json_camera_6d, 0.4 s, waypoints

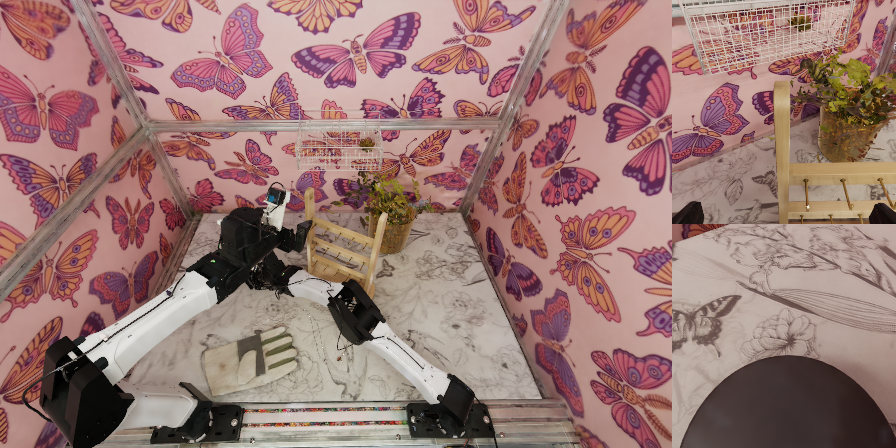R -301 158 1003, -68 -2 73, 61 -58 55, 70. L -110 -16 725, 45 -47 76, 89 35 -30, 91. Camera 851, 0 -69 -72
{"right": {"position": [-0.301, 0.158, 1.003], "rotation": [-0.414, -0.817, -0.401, 0.607, -0.576, 0.547], "gripper": 0.070}, "left": {"position": [-0.110, -0.016, 0.725], "rotation": [0.129, -0.811, -0.571, 0.885, 0.353, -0.302], "gripper": 0.091}}

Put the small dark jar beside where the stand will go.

{"right": {"position": [-0.301, 0.158, 1.003], "rotation": [-0.411, -0.817, -0.404, 0.607, -0.576, 0.547], "gripper": 0.091}, "left": {"position": [-0.110, -0.015, 0.725], "rotation": [0.129, -0.811, -0.571, 0.885, 0.353, -0.303], "gripper": 0.091}}
